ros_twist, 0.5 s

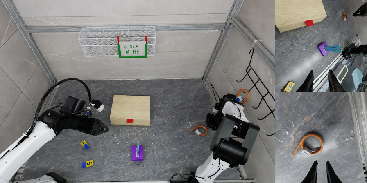R 288 -462 81, 11 1 -99, -36 -93 -5, 19. L 218 100 218, 16 -65 -74, -43 -72 54, 29. Camera -129 -58 885, 65 0 -76, -1 -100 -1

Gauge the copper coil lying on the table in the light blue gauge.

right_twist: {linear: {x: 0.008, y: -0.005, z: -0.076}, angular: {x: -0.04, y: -0.02, z: 0.00}}
right_gripper: {position: 0.019}
left_twist: {linear: {x: 0.000, y: 0.000, z: 0.000}, angular: {x: 0.00, y: 0.00, z: 0.00}}
left_gripper: {position: 0.030}
